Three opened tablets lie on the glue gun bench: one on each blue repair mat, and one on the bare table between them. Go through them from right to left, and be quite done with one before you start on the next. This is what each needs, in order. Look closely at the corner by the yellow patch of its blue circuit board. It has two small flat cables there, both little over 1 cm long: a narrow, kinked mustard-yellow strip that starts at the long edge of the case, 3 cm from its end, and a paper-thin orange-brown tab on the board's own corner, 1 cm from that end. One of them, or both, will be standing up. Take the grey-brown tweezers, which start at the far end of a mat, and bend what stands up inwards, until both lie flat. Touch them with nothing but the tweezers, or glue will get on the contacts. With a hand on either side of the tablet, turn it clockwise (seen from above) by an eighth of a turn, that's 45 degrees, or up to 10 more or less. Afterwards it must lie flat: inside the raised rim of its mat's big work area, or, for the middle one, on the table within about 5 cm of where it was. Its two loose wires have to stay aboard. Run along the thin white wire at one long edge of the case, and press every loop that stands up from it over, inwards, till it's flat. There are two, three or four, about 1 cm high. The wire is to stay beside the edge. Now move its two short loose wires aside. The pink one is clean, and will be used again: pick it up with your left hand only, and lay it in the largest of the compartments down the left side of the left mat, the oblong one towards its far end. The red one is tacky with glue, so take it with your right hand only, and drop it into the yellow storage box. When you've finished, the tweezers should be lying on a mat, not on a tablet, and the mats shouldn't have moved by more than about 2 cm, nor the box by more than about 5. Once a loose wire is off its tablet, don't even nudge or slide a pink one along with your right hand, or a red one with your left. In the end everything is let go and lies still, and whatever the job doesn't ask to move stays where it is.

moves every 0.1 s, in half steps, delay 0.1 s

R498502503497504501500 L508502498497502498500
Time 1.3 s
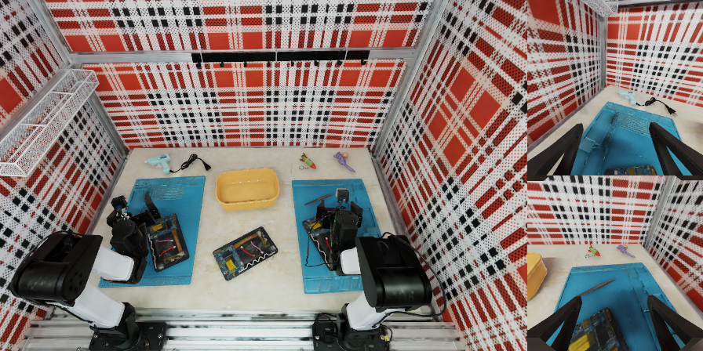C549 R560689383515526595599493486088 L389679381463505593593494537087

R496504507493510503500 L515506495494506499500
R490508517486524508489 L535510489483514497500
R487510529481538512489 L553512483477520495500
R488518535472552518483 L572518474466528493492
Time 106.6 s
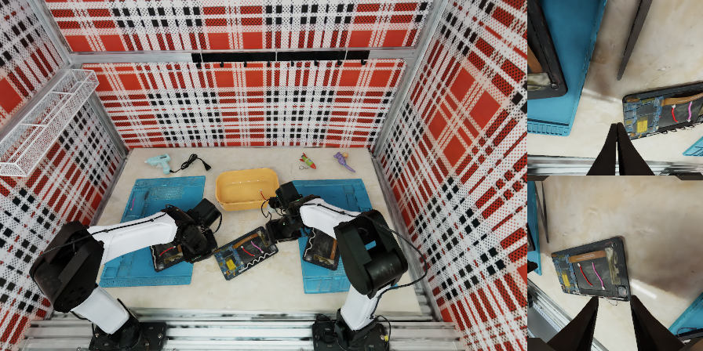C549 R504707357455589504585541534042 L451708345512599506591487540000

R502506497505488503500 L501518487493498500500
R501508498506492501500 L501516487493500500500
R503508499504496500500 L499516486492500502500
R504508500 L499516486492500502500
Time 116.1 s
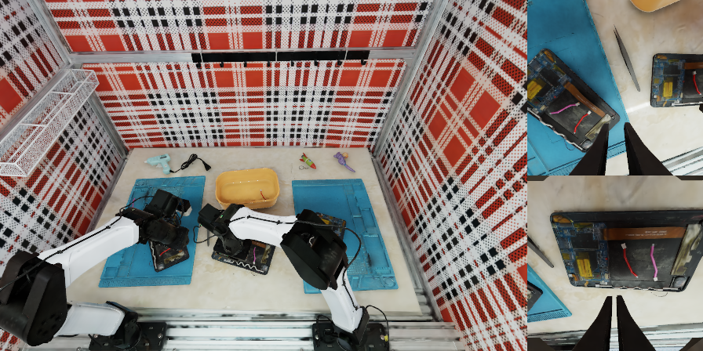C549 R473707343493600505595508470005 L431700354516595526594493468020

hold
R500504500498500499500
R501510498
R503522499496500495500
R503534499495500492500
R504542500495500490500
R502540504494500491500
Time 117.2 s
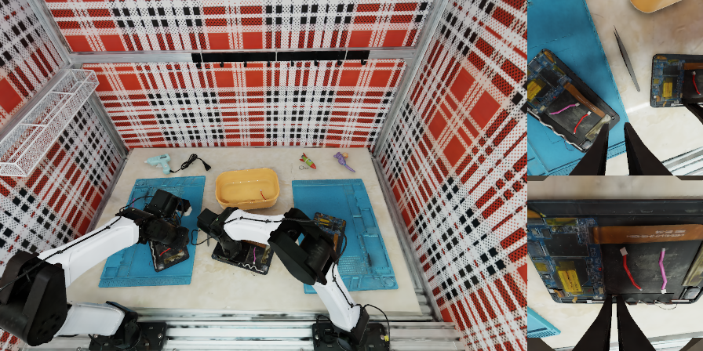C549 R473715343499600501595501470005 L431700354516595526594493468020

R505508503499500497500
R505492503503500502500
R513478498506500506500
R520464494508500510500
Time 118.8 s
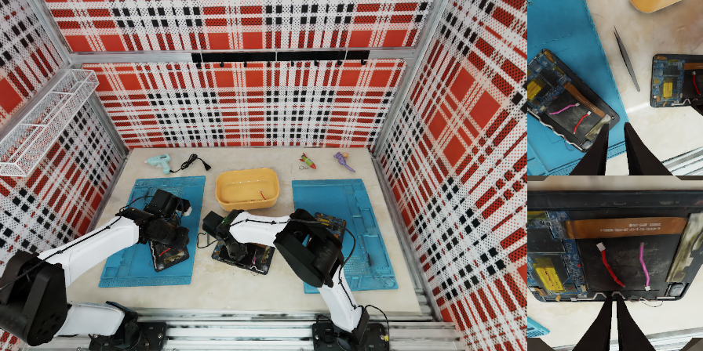C549 R477715340499600500595501470005 L431700354516595526594493468020

R531468496508498510500
R534476498507500507500
R525498506505500503500
R516516508501498498500
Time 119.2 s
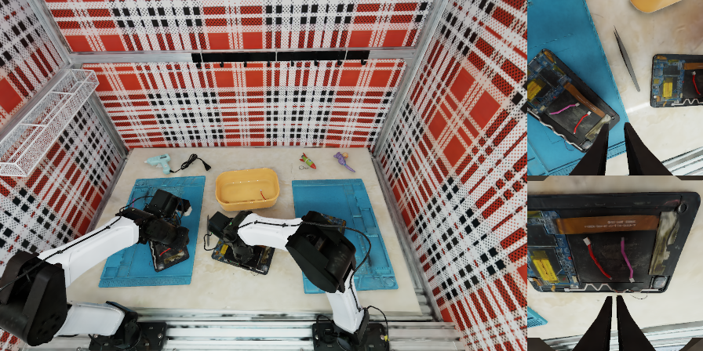C549 R482712338497600501595503469005 L431700354516595526594493468020

R509524512499498497500
R506530513497498493500
R507534511497498493500
R504528512497498493500
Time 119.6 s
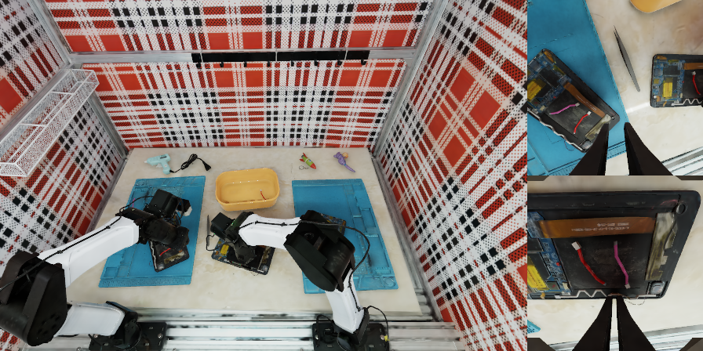C549 R483715338499600500595501469005 L431700354516595526594493468020

R504510509501498498500
R504498509503498502500
R511480505507498507500
R516464501512498512500
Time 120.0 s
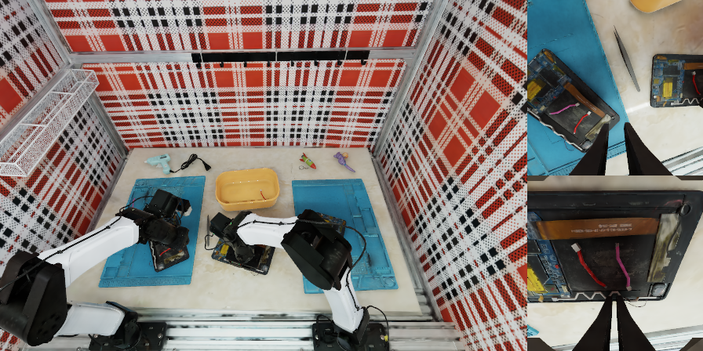C549 R483715338500600500595500469004 L431700354516595526594493468020

R529468495510498511500
R534476495509498508500
R527498502505498503500
R519516507501498498500
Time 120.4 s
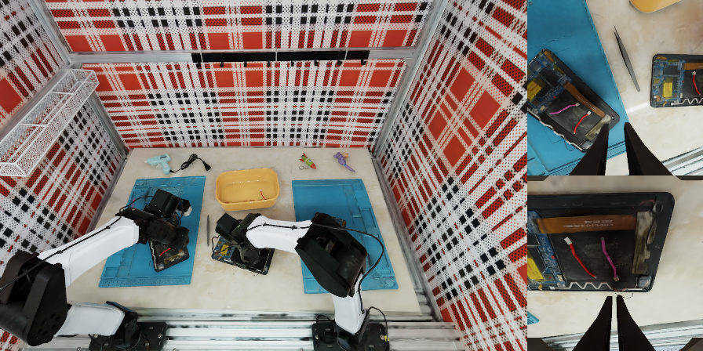C549 R487712336497600502595504470004 L431700354516595526594493468020

R509524512499498497500
R506532513497498493500
R507536511495498492500
R504528512497498493500
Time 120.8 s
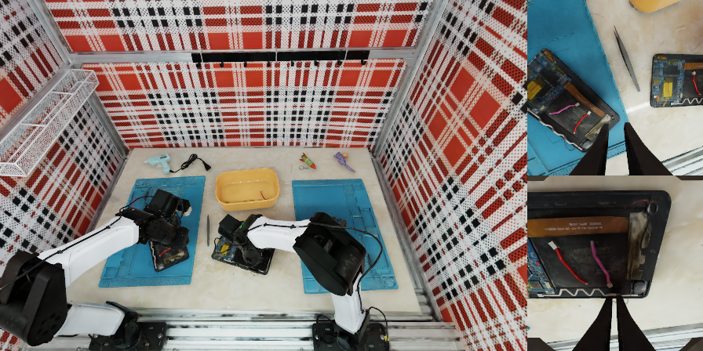C549 R488715336500600499595500470004 L431700354516595526594493468020

R504508512501498498500
R505496510505498503500
R505470510512500512500
R504442509516500519500
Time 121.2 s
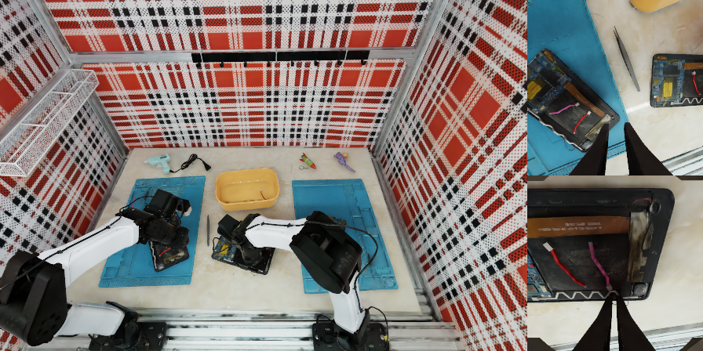C549 R488715336500600499595500470004 L431700354516595526594493468020

R504434509518500520500
R499436513516498519500
R501464510512498512500
R507488507507498504500
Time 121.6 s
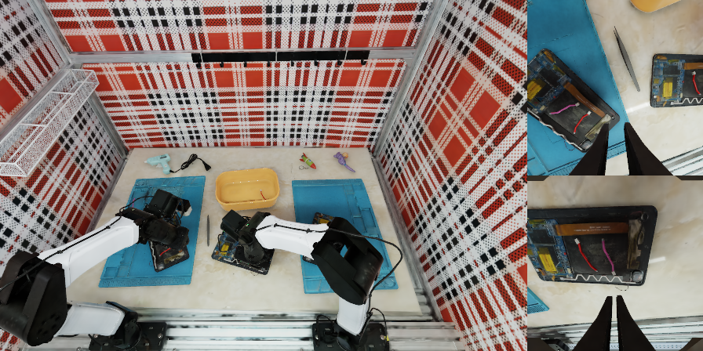C549 R488705337490599507595511470004 L431700354516595526594493468020

R509498505
R506496506
R505494508
R505494508
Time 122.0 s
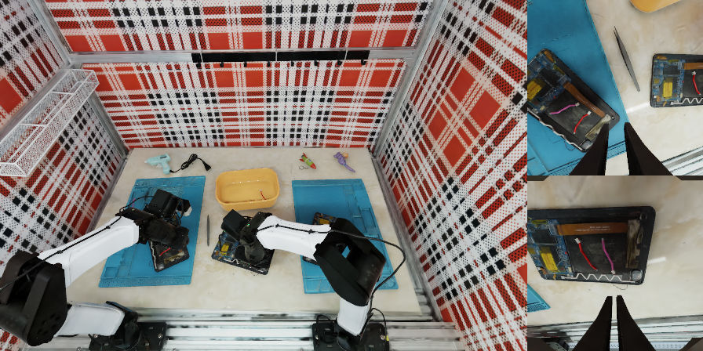C549 R488706336490599506595511470004 L431700354516595526594493468020

R504494509
R502494508
R501496506
hold
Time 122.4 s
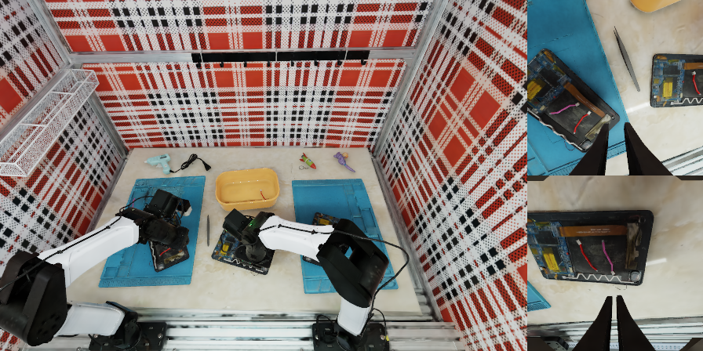C549 R489705337489599508595512471004 L431700354516595526594493468020

hold
hold
hold
R512498503500498500500 L513504498497498501500
R522496506500494500500 L524508499497496501500
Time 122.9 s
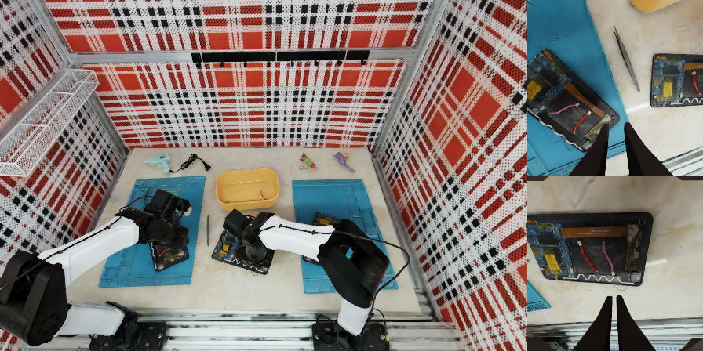C549 R489705337490599508595512471004 L431700354516595526595493468020

R553488516501484498500 L559512496492488502500
R575480523504472498500 L588514498488482504500
R606472530504460498508 L624508504485472505500
R625468530505448496508 L643502508485462505500
